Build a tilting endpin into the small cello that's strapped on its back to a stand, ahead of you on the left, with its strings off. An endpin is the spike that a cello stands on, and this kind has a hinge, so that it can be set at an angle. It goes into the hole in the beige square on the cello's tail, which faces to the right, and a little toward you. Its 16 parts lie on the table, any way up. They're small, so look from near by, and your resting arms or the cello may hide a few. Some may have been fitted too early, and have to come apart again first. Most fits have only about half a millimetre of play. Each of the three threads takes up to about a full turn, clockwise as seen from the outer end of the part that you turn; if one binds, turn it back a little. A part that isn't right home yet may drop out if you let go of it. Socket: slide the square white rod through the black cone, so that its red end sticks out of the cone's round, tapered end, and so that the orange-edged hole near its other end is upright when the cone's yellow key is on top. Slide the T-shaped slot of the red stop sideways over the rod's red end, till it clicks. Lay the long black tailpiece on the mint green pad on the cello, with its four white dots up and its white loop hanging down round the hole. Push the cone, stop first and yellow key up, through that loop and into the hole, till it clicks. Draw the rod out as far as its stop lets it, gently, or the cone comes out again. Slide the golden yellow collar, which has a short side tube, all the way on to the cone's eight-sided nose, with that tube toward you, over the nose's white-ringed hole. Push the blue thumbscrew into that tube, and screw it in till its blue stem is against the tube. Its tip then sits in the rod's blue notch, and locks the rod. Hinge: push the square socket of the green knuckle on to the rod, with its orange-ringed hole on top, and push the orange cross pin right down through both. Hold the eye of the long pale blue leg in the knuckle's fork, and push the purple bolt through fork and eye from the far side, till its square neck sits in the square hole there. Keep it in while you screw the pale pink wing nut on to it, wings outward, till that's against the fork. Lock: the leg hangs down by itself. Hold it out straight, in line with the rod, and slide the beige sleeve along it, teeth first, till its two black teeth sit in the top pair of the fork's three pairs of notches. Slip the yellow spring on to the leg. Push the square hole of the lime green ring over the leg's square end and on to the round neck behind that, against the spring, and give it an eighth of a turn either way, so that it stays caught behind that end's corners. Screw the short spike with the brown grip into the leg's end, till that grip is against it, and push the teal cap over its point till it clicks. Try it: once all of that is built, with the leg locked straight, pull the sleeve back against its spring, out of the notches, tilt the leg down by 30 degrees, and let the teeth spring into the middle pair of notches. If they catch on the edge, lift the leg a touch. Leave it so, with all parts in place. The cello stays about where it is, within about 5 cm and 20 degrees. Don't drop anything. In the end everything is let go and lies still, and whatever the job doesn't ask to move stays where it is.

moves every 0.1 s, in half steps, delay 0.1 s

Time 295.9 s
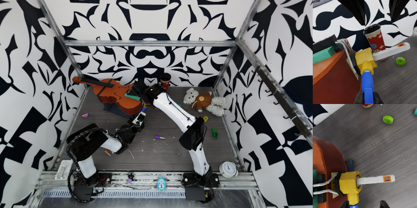C553 R495672380506581559585527455030 L481687371536495593583547471007

L500494508550488636494
L500494508543490614494
L500500500500500500494
L500500500500500500494
hold
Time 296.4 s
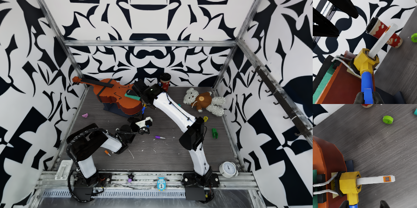C553 R495672380506581559585527455030 L481687372536495593554583484007

L500500500503500506494
L500500500503500506494
L499498501502498507494
L496498502500498506494
L497498500486500468494
L497500500472504432494
L496500499461506400494
L496500499454506381494
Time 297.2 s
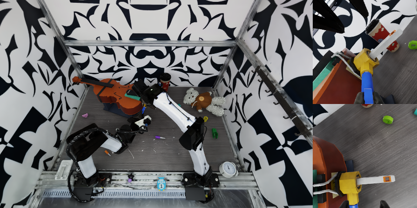C553 R495672380506581559585527455030 L481687372536495593567571478007

L496500499464504406494
L496498499476502438494
L496498499487500467494
L497498497493500481494
L497498497495500488494
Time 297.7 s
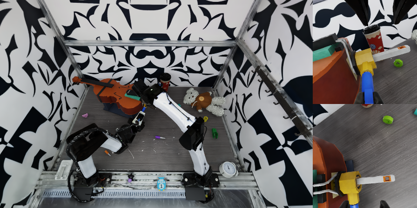C553 R495672380506581559585527455030 L481687372536495593589533468007

L496498499497498492494
L496498499497498494494
hold
hold
hold
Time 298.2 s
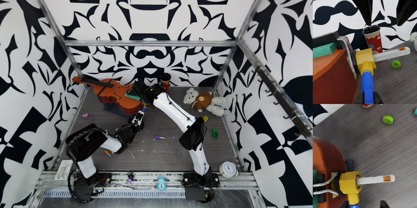C553 R495672380506581559585527455030 L481687371536496593590528467007

L497498503503498503494
L497496506505498507494
L499494507518494543494
L499494507532492580494
L499494507544490610494
L499494507549488625494
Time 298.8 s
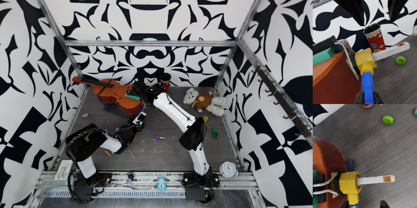C553 R495672380506581559585527455030 L481687371536495593583547471007

L499496507551488632494
L500496508552488636494
L500496508554488643494
L500500500500500500494
L500500500500500500494
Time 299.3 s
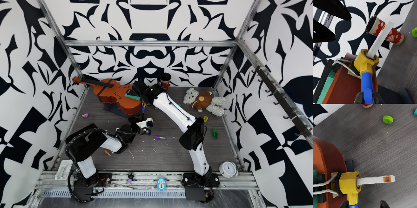C553 R495672380506581559585527455030 L481687372536495593539591489007

L499502499493502483494
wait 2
L496500502500498497494
L493498505
L495498506511496529494
L496498504524494560494
L496498504534492587494
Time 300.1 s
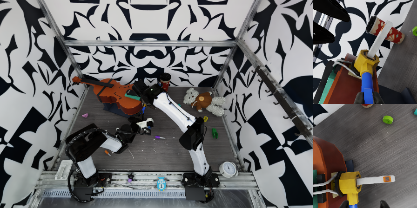C553 R495672380506581559585527455030 L481687372536495593538592490007

L497498506539490603494
L497500506543490611494
L497500506544490615494
L497498506533492583494
L496498504523494553494
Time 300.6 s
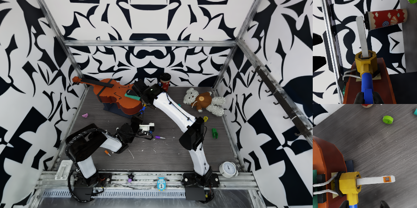C553 R495672380506581559585527455030 L482687372536496593482598511007

L496498504513496530494
L496498504511496521494
L496498504508498515494
L496498504508498512494
L496498504506498511494
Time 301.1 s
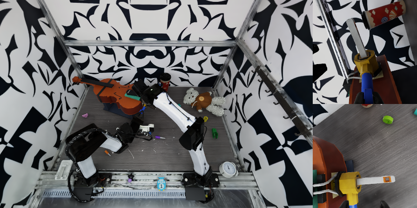C553 R495672380506581559585527455030 L482687372536496593469594516007

L496498504506498511494
L499500501503498506540
L500502500500500497540
L500500500500500497534
L503494500501502496508
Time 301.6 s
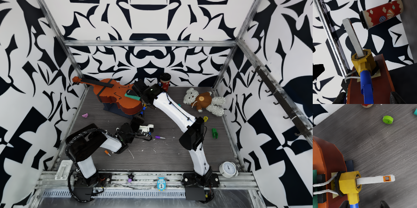C553 R495672380506581559585527455030 L481688372535497594467593515047

L504490501486504453500
L503490503471506409500
L503486503469506402500
L503486503473506414500
L503486503479506427500
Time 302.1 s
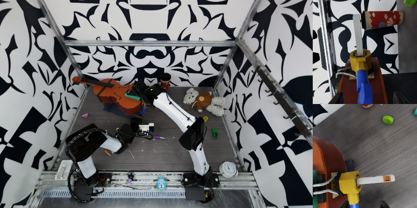C553 R495672380506581559585527455030 L481689372535498594497600503052

L501486501481504434500
L501484501483504439500
L501484501484504440500
L503484503474506412500
L501482501464508384500
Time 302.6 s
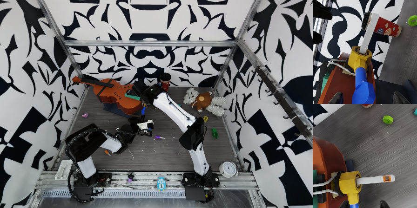C553 R495672380506581559585527455030 L481689371535499594533594489052

L503482503456508363500
L503482503451508351500
L503480503450510347500
L503480503448510343500
L503480503448510343500
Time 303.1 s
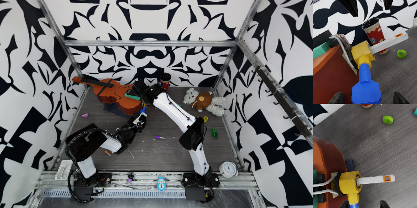C553 R495672380506581559585527455030 L481690371535499594587537468052

L503480503448508343500
L502480504448508343500
L503480503448508343500
L503480503449510341500
L503480503449510341500
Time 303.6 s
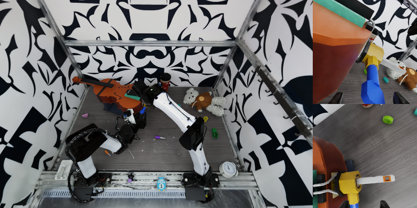C553 R495672380506581559585527455030 L481690371535500594577444471052

L503482503464508384500
L503482503481506426500
L503482503494504459500
L503482503499504477500
L503482503504502487500
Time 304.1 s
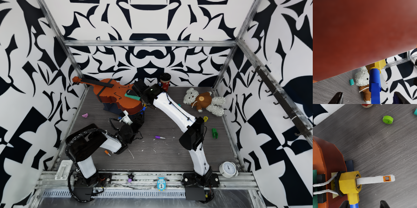C553 R495672380506581559585527455030 L481690371535500594535407487052

L503482503505502491500
L503482503505502494500
L503484503506502497500
L504490501
L504492501
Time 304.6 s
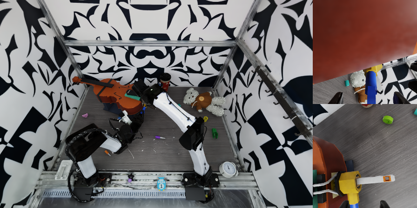C553 R495672380506581559585527455030 L480688372535497594530406486052

L504496501
L504498501
L503498503
hold
hold
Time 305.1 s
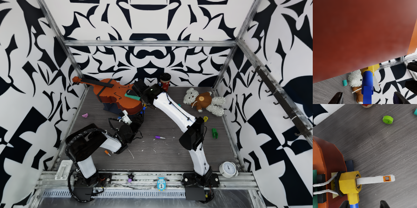C553 R495672380506581559585527455030 L481687372536496593529405485052

hold
hold
L500504500
L500504500
L500504500
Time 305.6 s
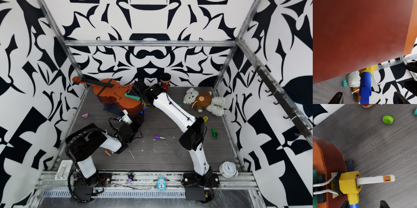C553 R495672380506581559585527455030 L481687372536496593529406484052

L500504500
L500504500
L500504500
L500504500
L500504500
L500504500499500501460
L500504500499500501460
L500504500499500501467
L500502500500500500487
L500500500500500500494
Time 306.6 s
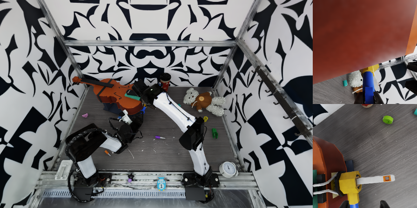C553 R495672380506581559585527455030 L481687372536496593530406485007

L500500500500500500494
L500502500500500500494
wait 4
L499500501500498500494
L500500503501496499494
L500500503508494521494
L500500503518494543494
L500498503523494561494
L502500504526492572494
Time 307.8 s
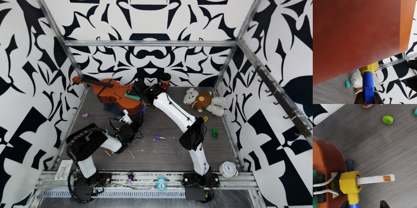C553 R495672380506581559585527455030 L481687372536495593537409482007

L500500500500500500494
L500500500500500500494
hold
hold
hold
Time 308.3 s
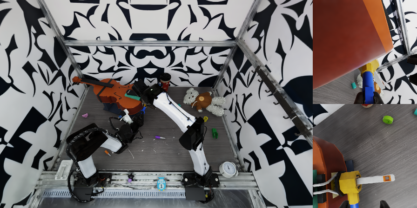C553 R495672380506581559585527455030 L481687372536495593545413479007

L499500501502498507494
L499500501505498515494
L499500501508498521494
L499500501510498528494
L500500500500500500494
hold
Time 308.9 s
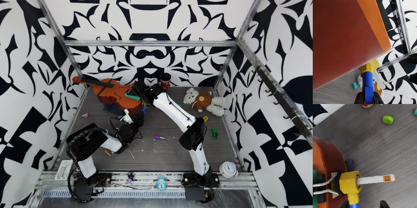C553 R495672380506581559585527455030 L481687372536495593546414478007

hold
hold
L494500503500498500494
L488500505500494500494
L486500506500492500494
L488500505500494500494
L488500505
L492500503499496501494
L496500502500498503494
hold
L496500502
L496500502
L496500502
L496500502
L496500502
L496500502
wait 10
R529506494497498500514 L497500500500500500518
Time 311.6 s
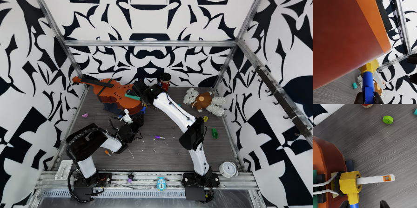C553 R495672380506581559585527455030 L481687372536495593546414478007

R558512490494496500514 L497500500500500500518
R579510485493494502508 L499500501500500497514
R584492487499492507500 L510492492501506490500
R574486486503490511500 L514490491501506490500
R566496481502486510500 L514490491501506490500
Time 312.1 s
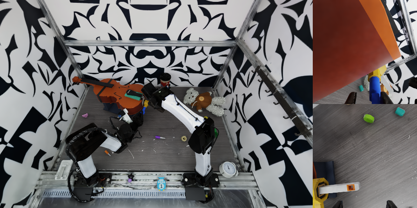C553 R509678377509584553586520453044 L479688373532497595551416480023

R558508480502486510500 L503492476501506490500
R558514480502486510500 L496492459501506490500
R558516477502486510500 L487494445501504493500
R557514479505484510500 L474488439503500494500
R557512479508484510500 L461486438503496497500
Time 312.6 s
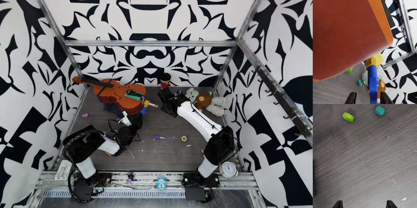C553 R526683370506586550588520456044 L478689367535498594549415480023

R555514477509484508500 L453484439503494500500
R556514480509484508500 L435482452503490506500
R556514483512484508500 L422484467501486514500
R557514484513482506500 L414494476498482523500
R532504494512484505500 L438508488496486523500
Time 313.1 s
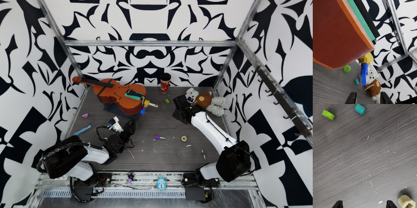C553 R542689363502586551589522460044 L467682356532494595548415478023

R532504494514482505500 L439526499492486530500
R538508494514482505500 L437534508486484536500
R556520483514482502500 L423530508486482539500
R563516484517482502500 L427518512486484539500
R557514487520480499500 L434526519482486543500
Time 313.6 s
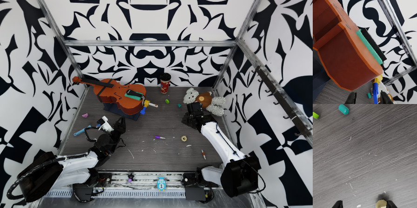C553 R555694359500584554590523464044 L452678356519495598559421485023

R556514489521478497500 L442530526478488545500
R555512490522478496500 L450520538478490542500
R556514491525476493500 L453504546481490539500
R556512491526476492500 L454496550481490536500
R556512494528474487500 L458496556480492534500
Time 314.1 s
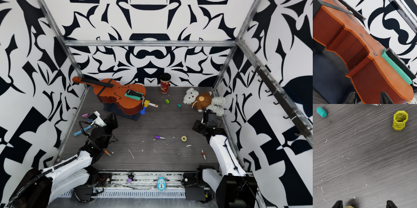C553 R571701352501580560592522468044 L437677363504505600575433500023

R556510497529474486500 L459498566480494531500
R555512501529472483500 L461502570480494528500
R557510500530472481500 L465502568483496525500
R558506501531472477500 L469500564486498522500
R559502500533472476500 L468498563488498519500
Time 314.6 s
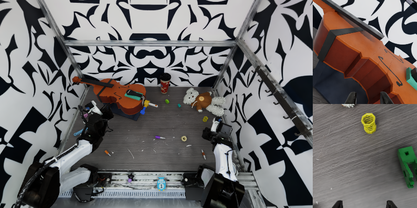C553 R587709347505575566595518473044 L426675375493514599583446514023

R558504501534472471500 L482500543491502513500
R555506501531474471500 L494502524493504510500
R545506503528474472500 L505502510496506507500
R536496511527476473500 L505502507496504504500
R521496524524478476500 L503500508
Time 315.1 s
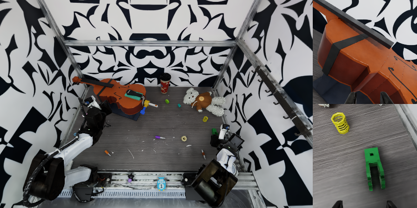C553 R601715342510567574597509479044 L423675381491518598586452517023

R510498531522480482500 L503500508
R504502531518484486500 L502498507
R504498531516486488500 L502502504
R504494528516488488500
R500496527517490491500
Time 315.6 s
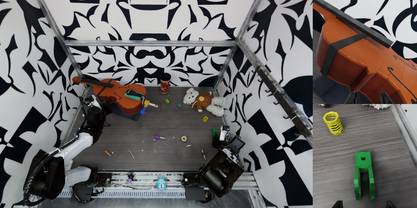C553 R605719344511563577599502484044 L423675382492519598587453516023

R497498524514490494500
R496498523512490495500
R497496521512492495500
R494492519512492495500
R492490515511492497500
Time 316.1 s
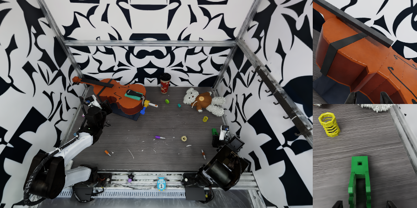C553 R606721347512560579599500485044 L423675382492519598587453516023

R491488513510492498500
R491490510507492498500
R489492509507492501500
R489492509507492501500
R489492509506494500500
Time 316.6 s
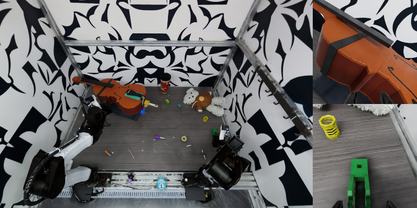C553 R606720347512559580599499486044 L423675382492519598587453516023

R490496505504494501500
R493498502
hold
hold
hold
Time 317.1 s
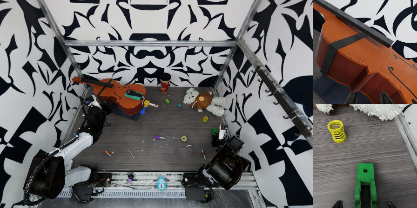C553 R605719349509556582599500489044 L423675382492519598587453516023

hold
hold
R505514512
R507526522
R508524524
R511514526504504496500
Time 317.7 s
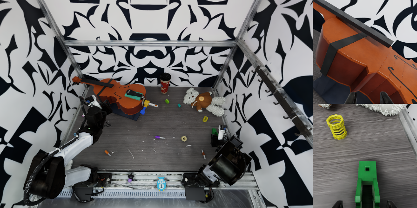C553 R604723349507558581600502491044 L423675382492519598587453516023

R518502527507506493500
R518506525505508494500
R517506520504508496500
R517502520503508497500
R515504519503508497500
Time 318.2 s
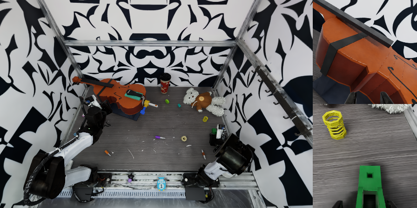C553 R604727353507557582600501492044 L423675382492519598587453516023

R515504519501506496500
R517504520501506496500
R518498516501506496500
R518496513501508499500
R516496509500508497500
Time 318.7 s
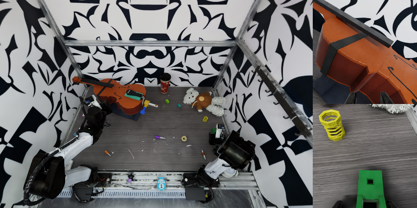C553 R604728355507556582600500492044 L423675382492519598587453516023

R515496508500506497500
R513496509500506497500
R512496508499506499500
R512496508500506500460
R509498505500504500460
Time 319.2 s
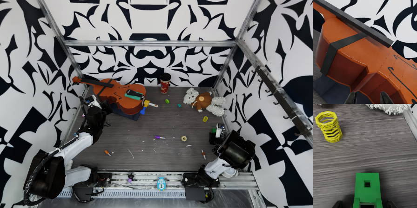C553 R605728356509556582599499490034 L423675382492519598587453516023

R504500501500502500477
R500502500500500500477
R500500500500500500477
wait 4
R500470500
R500438503497500500490
R499432513481494497490
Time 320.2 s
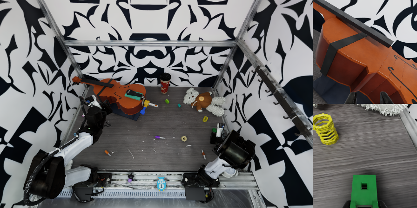C553 R606727356510557582599499488024 L423675382492519598587453516023

R494444522467490495490
R484484512450486495490
R471514490436486496490
R467520473433484494490
R467512468436482491490
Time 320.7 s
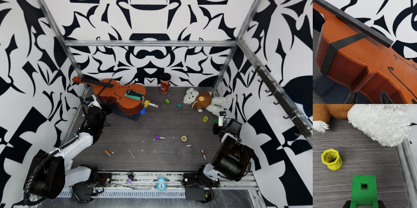C553 R607713365509567573600491496024 L423675382492519598587453516023

R470508462438480488490
R467510456438478488490
R466512451437476486490
R467510446438476485490
R470510443441474485490
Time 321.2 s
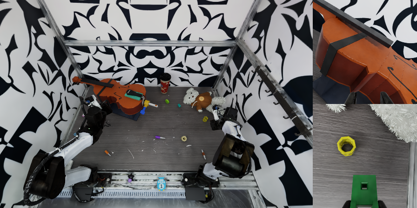C553 R602710364509586551598482513024 L423675382492519598587453516023

R472510442442472483490
R474510442442470483490
R476508443445470483490
R480508444447468482490
R483508444447468482490
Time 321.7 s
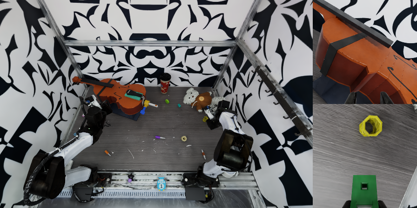C553 R596710360512596526591479535024 L423675382492519598587453516023

R486510447447466482490
R487512448447466482490
R489512450449464481490
R490512451449464481490
R493510451449464481490
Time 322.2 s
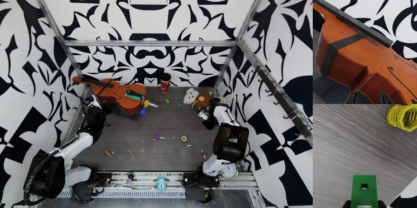C553 R593712356521598505579480558025 L423675382492519598587453516023

R496506453449464479490
R496506456449462479490
R499504456449462479490
R501512457449462481490
R502518459452466481490
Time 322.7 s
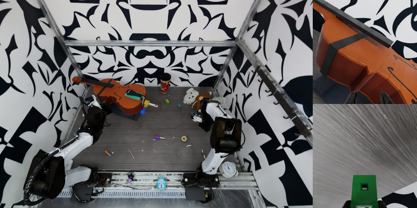C553 R590715354533594489562487577025 L423675382492519598587453516023

R505514462460472485490
R507512466468482490490
R508508467476488494490
R508510467480492495490
R505514467481494497490
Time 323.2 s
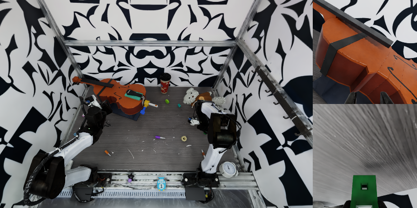C553 R590719353541589482552493585025 L423675382492519598587453516023

R504518469483494498490
R503522467482494500490
R503518467482494500490
R504510469483494498490
R504506469483496498490
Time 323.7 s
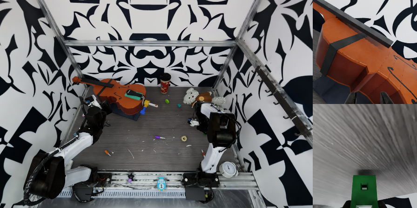C553 R591722353542589482552493585025 L423675382492519598587453516023

R503504467483496498490
R503504467482496500490
R503504467482496500490
R503502467483496498490
R501500472487496499490
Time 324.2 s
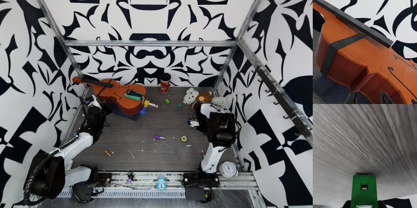C553 R591722352542589480551495586025 L423675382492519598587453516023

R502498480490498499490
R500496492
R501496499
R500496503
R500498506
